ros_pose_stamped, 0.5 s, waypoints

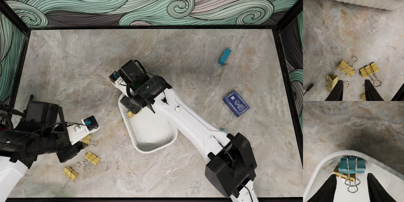R 388 72 68, 18 34 -92, 78 -62 -8, 45. L 234 229 106, 12 -28 -95, -86 -51 4, 36. Camera 166 -4 753, 30 1 -95, 0 -100 -1
right_pose: {position: {x: 0.3880, y: 0.0715, z: 0.0681}, orientation: {x: -0.887, y: -0.418, z: -0.156, w: 0.117}}
right_gripper: {position: 0.0453}
left_pose: {position: {x: 0.2345, y: 0.2286, z: 0.1060}, orientation: {x: 0.861, y: -0.484, z: 0.123, w: 0.095}}
left_gripper: {position: 0.0360}

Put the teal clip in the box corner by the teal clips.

right_pose: {position: {x: 0.3880, y: 0.0717, z: 0.0683}, orientation: {x: -0.887, y: -0.418, z: -0.156, w: 0.118}}
right_gripper: {position: 0.0457}
left_pose: {position: {x: 0.2404, y: 0.2305, z: 0.1116}, orientation: {x: 0.861, y: -0.484, z: 0.136, w: 0.077}}
left_gripper: {position: 0.0364}
